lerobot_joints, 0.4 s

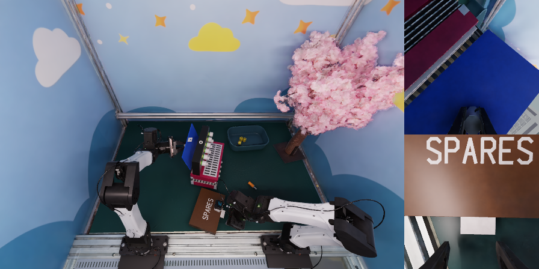R joints 63 72 31 -26 -4 -8, 105 -71 35, 12 37 -92, 95 -32 -1, 56. L joints -1 103 60 12 70 -106, 406 133 189, 26 -95 -17, 71 7 70, 16. Camera -131 65 903, 65 -1 -76, -1 -100 1
{"right_j1.pos": 63.2, "right_j2.pos": 71.7, "right_j3.pos": 30.6, "right_j4.pos": -25.8, "right_j5.pos": -3.7, "right_j6.pos": -8.4, "right_grip.pos": 59, "left_j1.pos": -1.4, "left_j2.pos": 103.2, "left_j3.pos": 60.0, "left_j4.pos": 12.4, "left_j5.pos": 70.1, "left_j6.pos": -105.6, "left_grip.pos": 17}

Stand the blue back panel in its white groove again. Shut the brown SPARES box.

{"right_j1.pos": 62.6, "right_j2.pos": 66.7, "right_j3.pos": 32.9, "right_j4.pos": -28.0, "right_j5.pos": -4.1, "right_j6.pos": -8.2, "right_grip.pos": 59, "left_j1.pos": -2.0, "left_j2.pos": 103.4, "left_j3.pos": 59.8, "left_j4.pos": 13.3, "left_j5.pos": 69.6, "left_j6.pos": -106.2, "left_grip.pos": 0}
